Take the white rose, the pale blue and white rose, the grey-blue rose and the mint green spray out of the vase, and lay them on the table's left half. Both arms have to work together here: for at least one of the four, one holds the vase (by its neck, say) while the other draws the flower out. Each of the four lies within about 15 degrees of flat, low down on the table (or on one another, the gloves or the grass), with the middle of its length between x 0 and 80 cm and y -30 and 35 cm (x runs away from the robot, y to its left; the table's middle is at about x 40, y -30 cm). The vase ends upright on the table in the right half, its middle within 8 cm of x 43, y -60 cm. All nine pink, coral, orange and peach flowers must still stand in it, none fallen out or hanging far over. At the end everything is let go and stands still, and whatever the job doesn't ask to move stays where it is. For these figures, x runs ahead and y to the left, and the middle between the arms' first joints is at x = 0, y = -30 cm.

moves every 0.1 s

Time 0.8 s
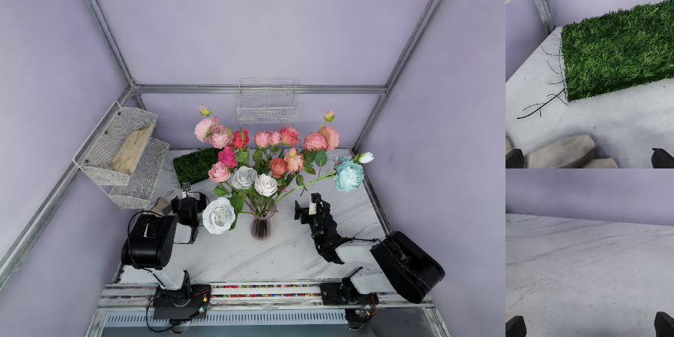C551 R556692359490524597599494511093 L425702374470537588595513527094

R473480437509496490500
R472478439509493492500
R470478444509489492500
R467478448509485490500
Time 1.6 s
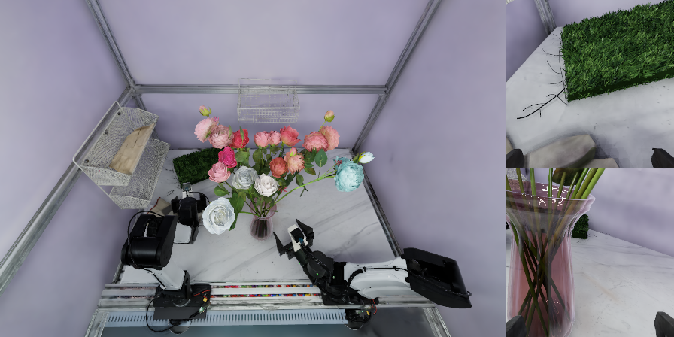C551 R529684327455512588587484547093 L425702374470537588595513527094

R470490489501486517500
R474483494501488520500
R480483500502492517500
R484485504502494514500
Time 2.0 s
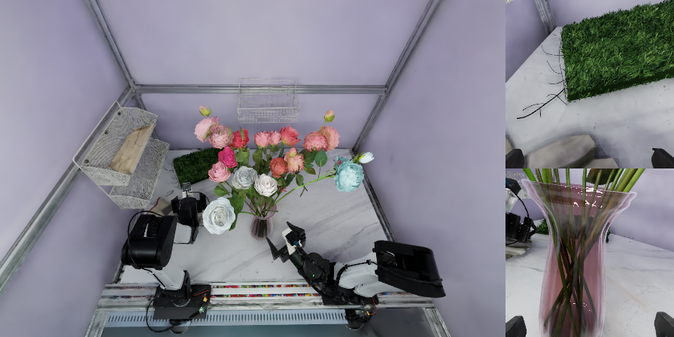C551 R522686325445509583582490556093 L425702374470537588595513527094

R490484504501497512500
R493482503501498511500
R494482501501498510500
R494485501501499508500
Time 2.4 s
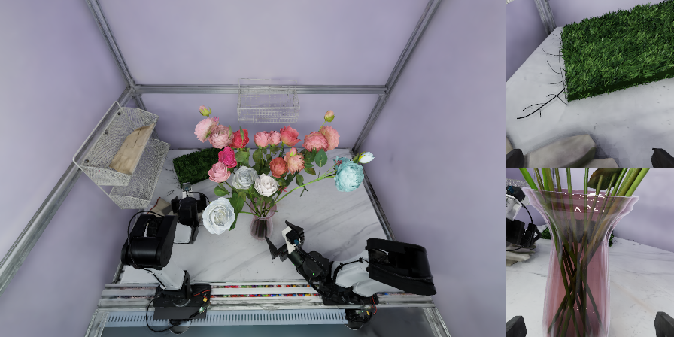C551 R521686326443507582582493557093 L425702374470537588595513527094

R495486501501499507500
R495487501501499507500
R497490501500499505500
R498494501500500503500
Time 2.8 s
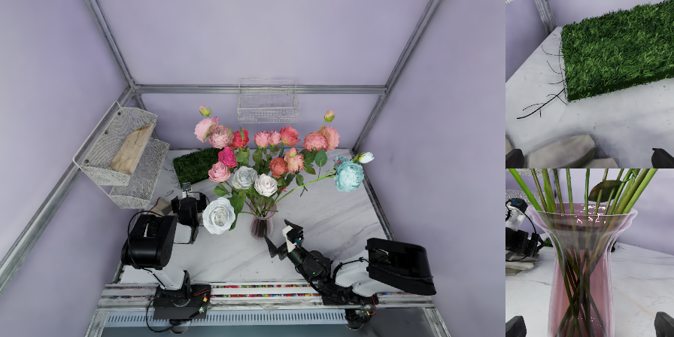C551 R520683326442503582582497558093 L425702374470537588595513527094

R499497501
R500499500
hold
hold
hold
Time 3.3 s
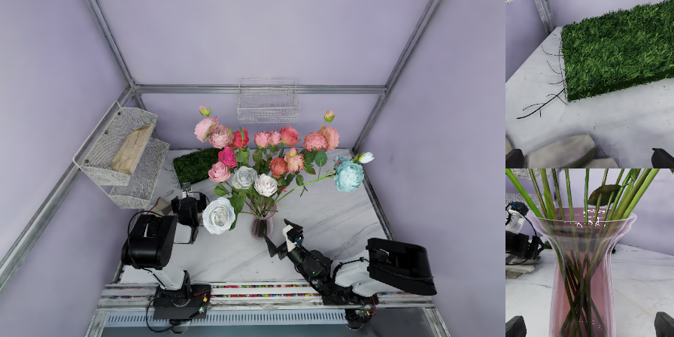C551 R519682326442502582582498558093 L425702374470537588595513527094

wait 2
R501502500
R501502500
R491501503500499498500
R482500507499498498500
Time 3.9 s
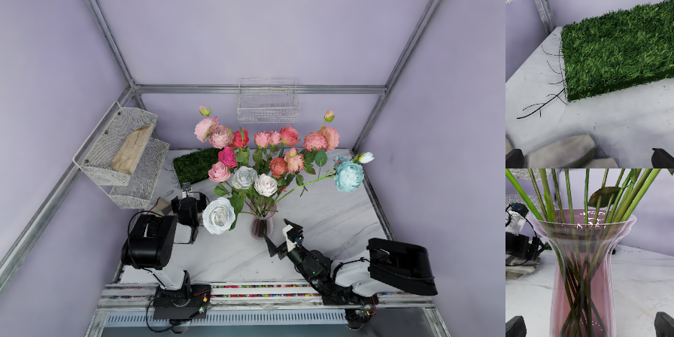C551 R518681326442502582582499558093 L425702374470537588595513527094

R474498515500497498500
R472499520500497498500
R475504524499497498500
R476506525499498498500
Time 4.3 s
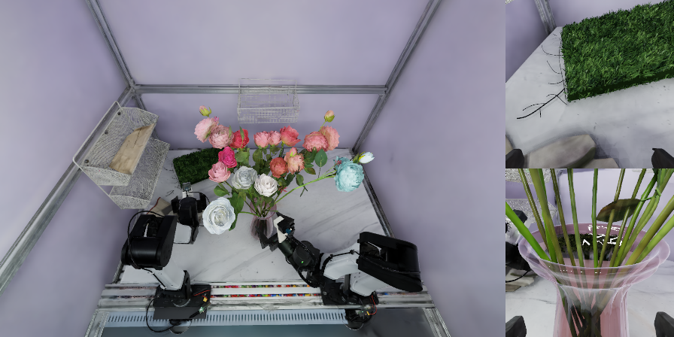C551 R511679334442501582582499558093 L425702374470537588595513527094

R481506523
R484506520499500498500
R490505512
R493506505
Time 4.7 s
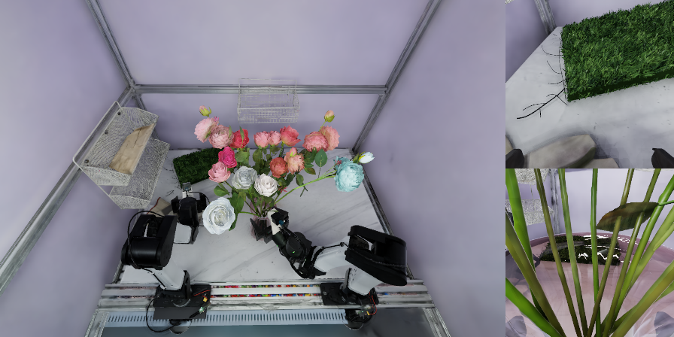C551 R507679340443501582582499557093 L425702374470537588595513527094

R498507499499499498460
R501507497499499498460
R501508497499499498460
R501508498499499498460
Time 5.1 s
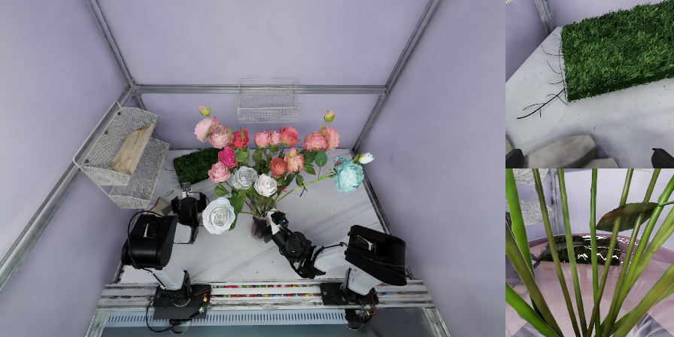C551 R507679340443501582582499557067 L425702374470537588595513527094

R501507498499499498460
R501508498499499498460
R501508498
R501508498
R501507498
R501507498
